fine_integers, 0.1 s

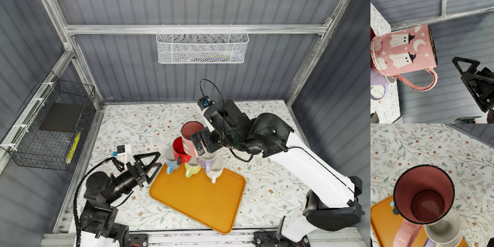R 257 -13 368, 62 34 -71, 51 -86 4, 97. L 196 151 299, 60 -80 3, -15 -7 99, 97. Camera -118 60 882, 63 -1 -78, -2 -100 -1
25667,-1324,36838,-26533,-7595,-11138,9685,19600,15099,29901,15281,3715,6394,9740

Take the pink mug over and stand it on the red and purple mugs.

done
